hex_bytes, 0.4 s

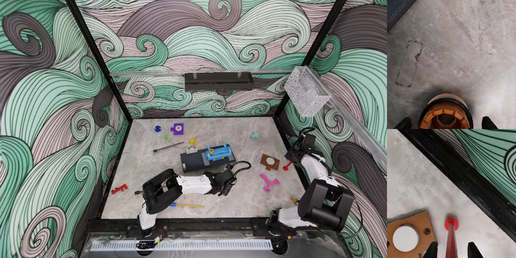R 538 782 421, 36 86 36, 70 1 -71, 29. L 143 876 328, 32 86 40, 79 -1 -61, 69. Camera 905, -2 77 64, 100 2 0

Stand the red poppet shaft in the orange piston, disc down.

8047FC7FC80E8077F4FFF800800800800800800446
